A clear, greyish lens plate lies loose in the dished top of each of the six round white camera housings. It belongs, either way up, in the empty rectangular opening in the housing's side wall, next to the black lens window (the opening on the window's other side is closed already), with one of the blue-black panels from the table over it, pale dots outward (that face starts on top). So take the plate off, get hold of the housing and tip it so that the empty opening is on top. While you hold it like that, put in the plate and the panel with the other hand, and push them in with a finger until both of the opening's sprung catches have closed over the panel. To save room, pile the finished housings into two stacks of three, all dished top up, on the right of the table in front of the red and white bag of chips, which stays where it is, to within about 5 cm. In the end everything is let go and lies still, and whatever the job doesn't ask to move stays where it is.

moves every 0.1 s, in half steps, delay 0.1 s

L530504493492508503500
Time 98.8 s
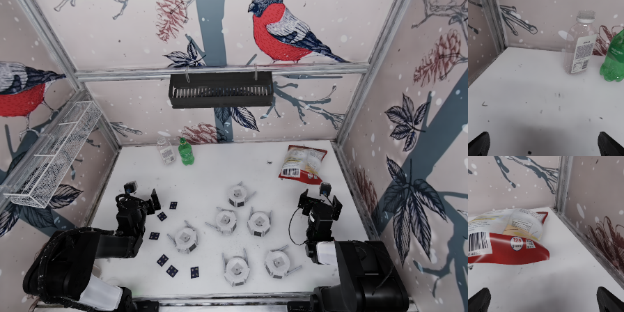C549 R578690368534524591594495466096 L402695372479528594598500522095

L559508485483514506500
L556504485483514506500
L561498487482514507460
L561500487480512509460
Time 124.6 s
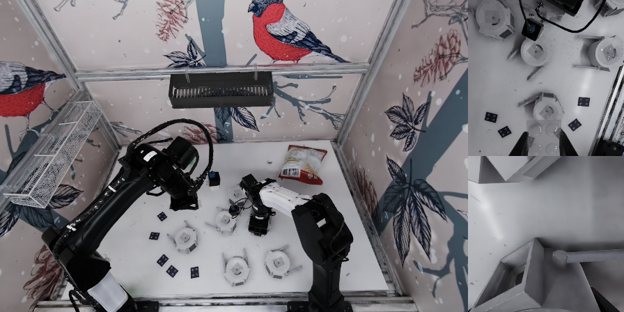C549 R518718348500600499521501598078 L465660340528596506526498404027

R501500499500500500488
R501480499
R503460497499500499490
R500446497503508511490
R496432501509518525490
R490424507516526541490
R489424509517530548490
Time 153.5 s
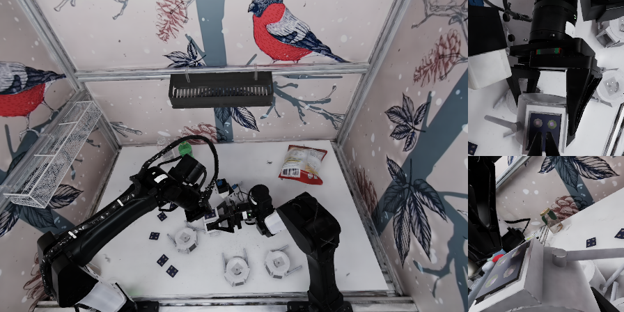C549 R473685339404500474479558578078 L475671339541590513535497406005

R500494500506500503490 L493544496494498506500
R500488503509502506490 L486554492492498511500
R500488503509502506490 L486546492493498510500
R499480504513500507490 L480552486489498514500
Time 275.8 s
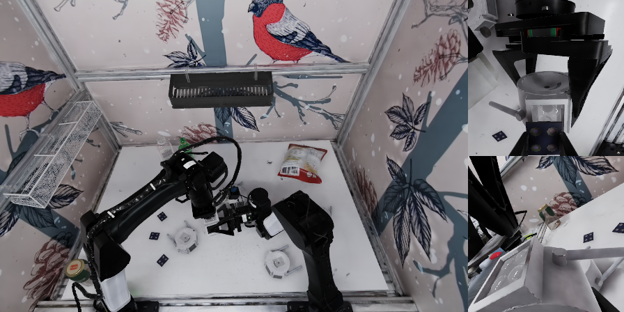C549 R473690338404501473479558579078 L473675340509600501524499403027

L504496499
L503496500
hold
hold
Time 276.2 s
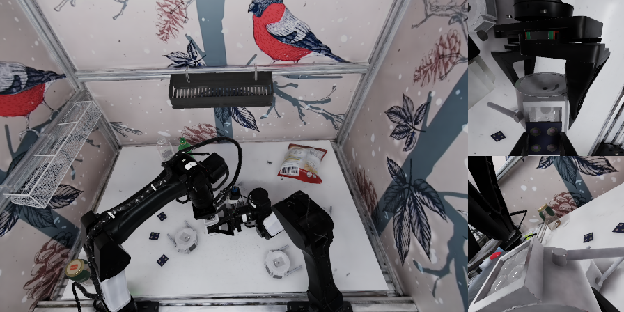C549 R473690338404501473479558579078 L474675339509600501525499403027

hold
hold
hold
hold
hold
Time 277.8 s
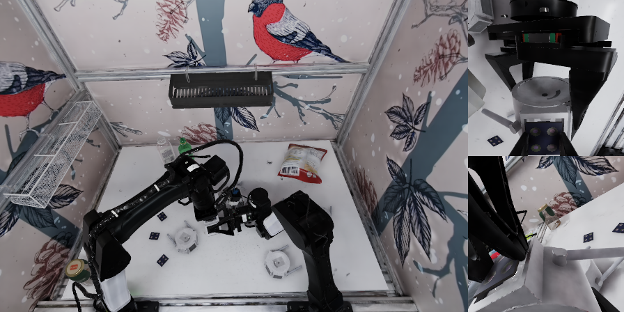C549 R473690338404501473479558579078 L474679339509600500526498403027

L499496496499498493500
L499494496499498493500
L499494496499498493500
L497496494499498493500
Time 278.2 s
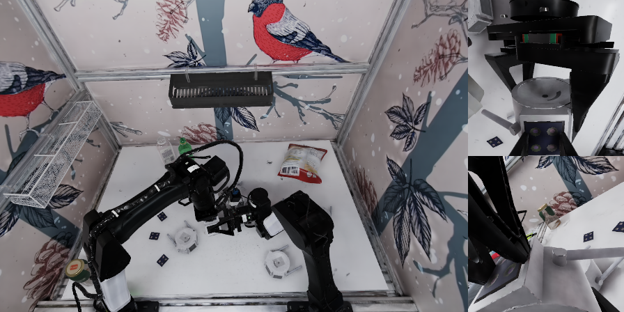C549 R473690338404501473479559578078 L474679339510600500526498403027

L499496496
L499496496
L499496496
L499496496
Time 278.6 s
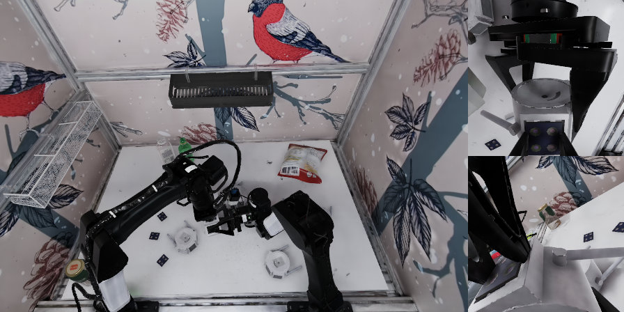C549 R473690338404501473479558578078 L474679339512599500527497404027

L499496496
L497498497
hold
hold
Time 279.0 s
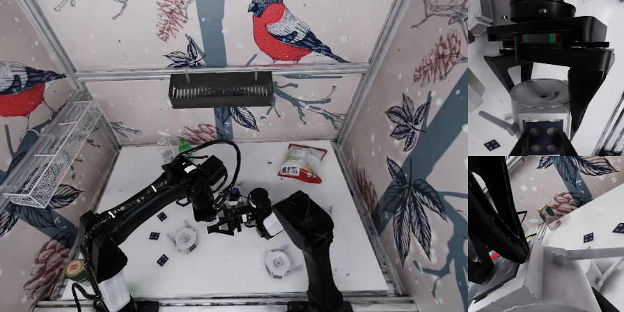C549 R473690338404500473478558579078 L474679339513599500527497404027

hold
hold
L500498500501500501514
hold
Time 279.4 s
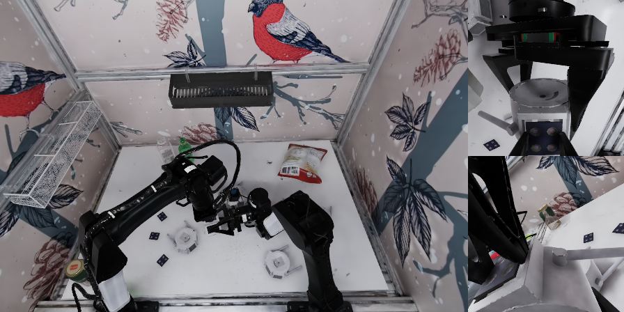C549 R473690338404500473479558579078 L474679339513599500527496404029

hold
L499500507503500503491
L499500507503500503491
L500500506501500501495
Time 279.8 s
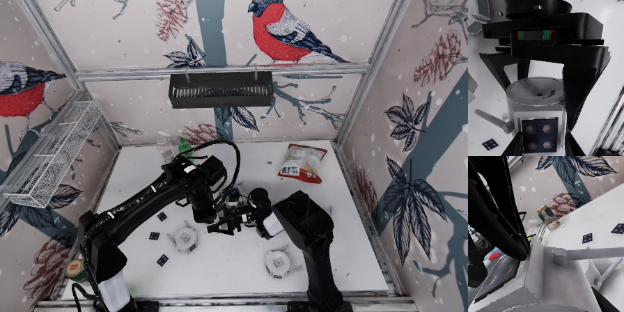C549 R473690339403500474479558579078 L474679338513599499527496404034

L501500504
L503500503
L503500503
L503492503
L501484501
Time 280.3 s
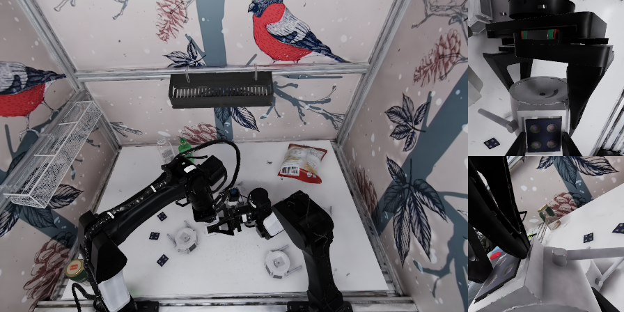C549 R473690338404500473478558579078 L474679339512599500527497404032

L503484503504496487500
L500490500505492477500
L499494499508488469500
L506486503511486457500
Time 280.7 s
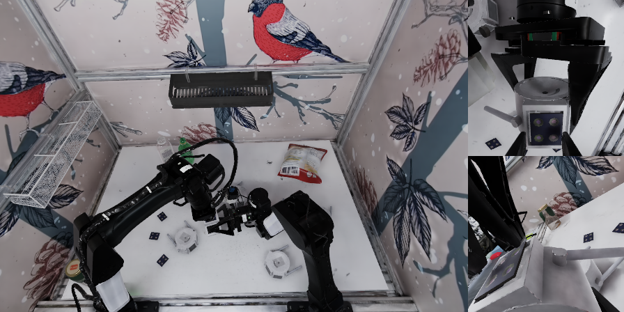C549 R473690338404500473479558579078 L473677339516599503529498404032

L518486507515486450475
L523492508515486450475
L527496510510490462488
L530492512507496473500
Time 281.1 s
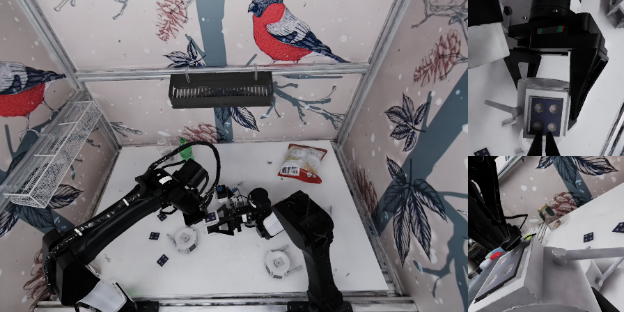C549 R473690338404501473479558578078 L471676338533594511537498407005

L528492514504498482500
L518498507501500487500
L513502501500500492500
L511504500500502492500
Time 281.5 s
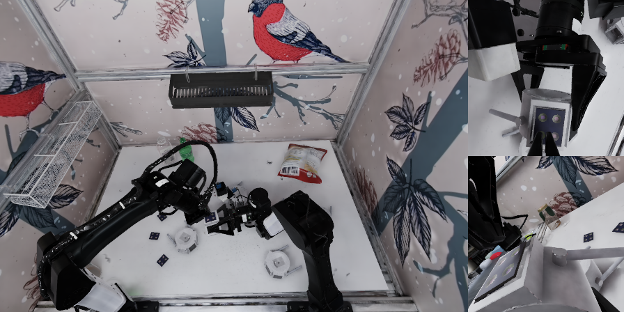C549 R473690338404501473479558578078 L473675340539591514538498408005

L507502499500502494500
L504500499
L503496500
hold
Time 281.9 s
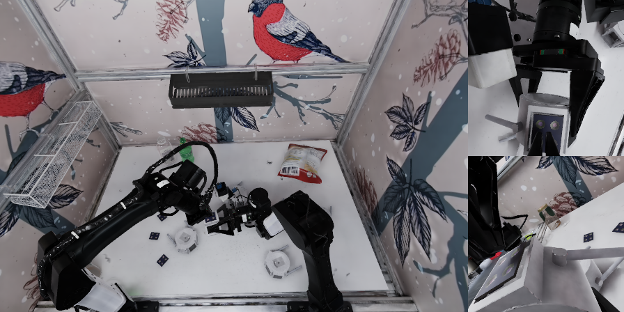C549 R473690338404501473479558578078 L474676340541590514538497407005

hold
hold
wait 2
L500510500
L504518501499502499500
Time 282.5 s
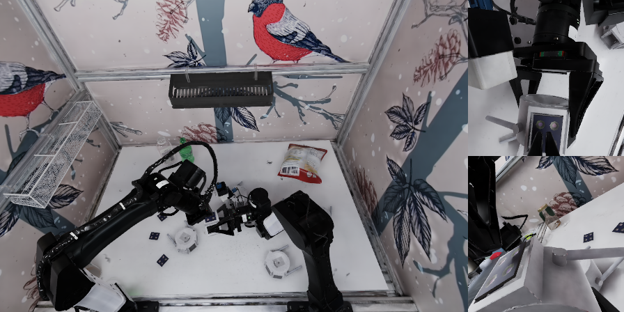C549 R473690338404501473479558579078 L475676340542590514537497407005

L504522501
L506520503
R500492503503502503490 L496532499496500504500
R499486504509502506490 L487542490493498510500
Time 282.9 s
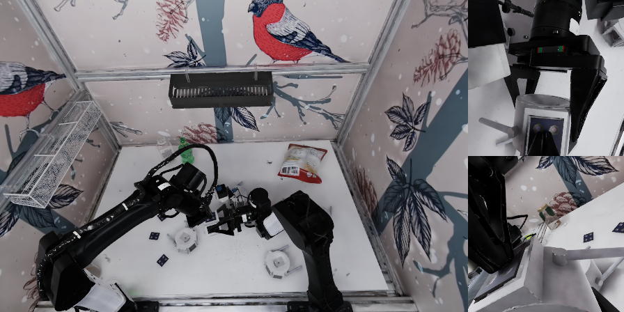C549 R473690338404501473479558578078 L475679339542590513537496407005

R499486504509502506490 L484542490492498511500
R499478504514502508490 L477552483486498517500
R499474507518502510490 L469562478482498524500
R499470507520502511490 L464568473479498527500
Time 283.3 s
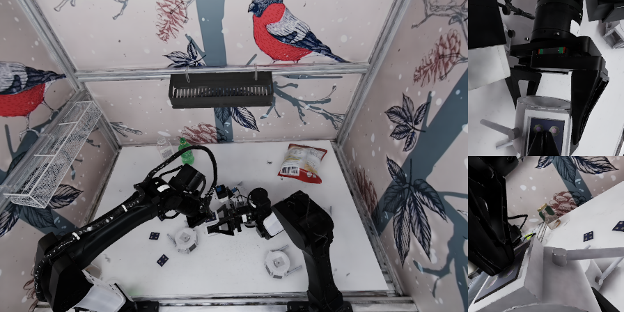C549 R473690338404501473479559578078 L475679339543589514537497407005

R499468507520502511490 L464566473479498527500
R497472506521502513490 L463570472478498528500
R497474506524502513490 L460574469476498530500
R497476506526502514490 L457578466473496533500
R497478506526502514490 L454582464472496534500
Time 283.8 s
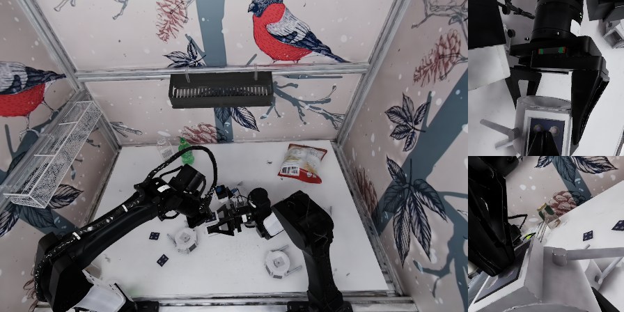C549 R473691338404501473479559578078 L475680339543589514537497407005

R499478504527502515490 L450586462471496536500
R499478504527502515490 L447588459469496537500
R499474504527502515490 L447584459469496537500
R499474507524502515490 L452576461472496534500
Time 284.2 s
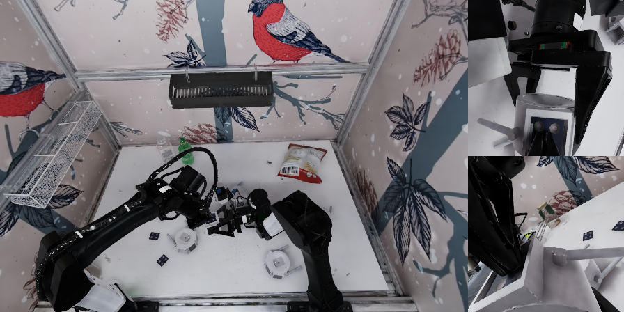C549 R473692338404501473478557579078 L474682339541590513538496408004

R499474507523502514490 L453570462473498533500
R499472507523502514490 L453570462473498533500
R499472507521502513490 L454568464473498533500
R499472507521502513490 L454568464473498533500
